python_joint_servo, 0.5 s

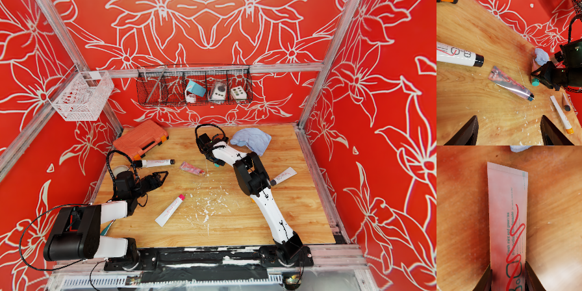R joints 36 142 117 -50 24 60, 475 -58 18, 42 -21 -88, -48 -88 -2, 33. L joints 3 79 18 34 34 -31, 333 219 104, 75 -54 -38, -17 -71 68, 67. Camera -146 -60 888, 64 1 -77, -2 -100 -3
right.servo_j([0.626, 2.478, 2.042, -0.881, 0.417, 1.051])
right.gripper.move(0.033)
left.servo_j([0.045, 1.382, 0.308, 0.602, 0.599, -0.537])
left.gripper.move(0.067)

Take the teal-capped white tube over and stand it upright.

right.servo_j([0.598, 2.164, 1.636, -0.547, 0.173, 0.948])
right.gripper.move(0.000)
left.servo_j([0.045, 1.403, 0.316, 0.646, 0.694, -0.617])
left.gripper.move(0.066)
